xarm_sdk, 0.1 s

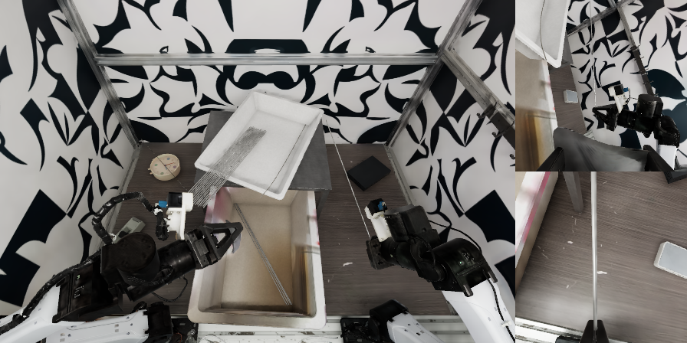R 165 -257 245, 49 8 -87, 25 -97 5, 2. L 125 94 408, 56 -81 -18, -26 -38 89, 61. Camera -106 48 903, 61 -1 -79, 0 -100 1
right.set_servo_cartesian([164.9, -257.3, 244.9, 176.4, -29.3, 16.2])
right.set_gripper_position(16)
left.set_servo_cartesian([125.3, 93.6, 408.1, 101.3, -25.2, 30.1])
left.set_gripper_position(569)

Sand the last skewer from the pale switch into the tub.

right.set_servo_cartesian([157.3, -224.4, 260.7, 179.5, -32.9, 15.2])
right.set_gripper_position(0)
left.set_servo_cartesian([125.3, 93.6, 408.2, 101.2, -25.2, 30.1])
left.set_gripper_position(532)
